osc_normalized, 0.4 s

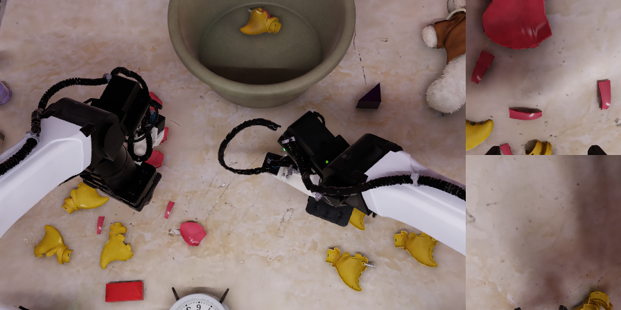R 260 -130 64, 26 -9 -96, 89 -36 28, 26. L 259 206 65, 0 -1 -100, -44 -90 1, 59. Camera -7 -1 850, 39 4 -92, 2 -100 -4

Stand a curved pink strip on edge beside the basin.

[0.001, 0.585, -0.019, 0.009, -0.025, 0.870, 0.55, -0.013, 0.040, -0.075, 0.007, 0.023, 0.018, -0.26]
